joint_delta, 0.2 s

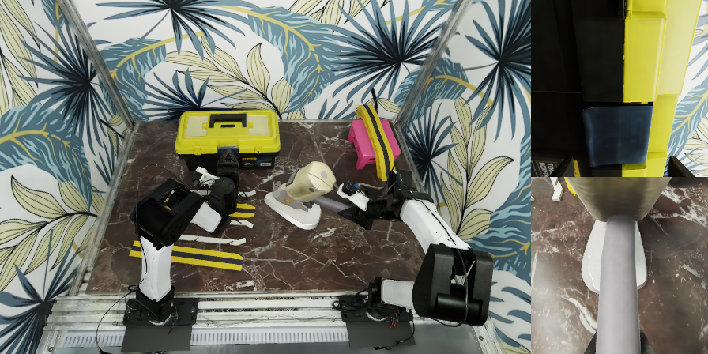R joints -11 73 42 -42 -45 -67, 261 -232 108, 33 65 -68, 89 -45 0, 25. L joints -33 115 41 75 -35 -89, 443 124 132, 100 2 -2, 2 -2 100, 67. Camera -140 24 891, 56 -2 -83, -2 -100 1

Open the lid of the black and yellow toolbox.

R500500502501503502539 L500500500500500500519
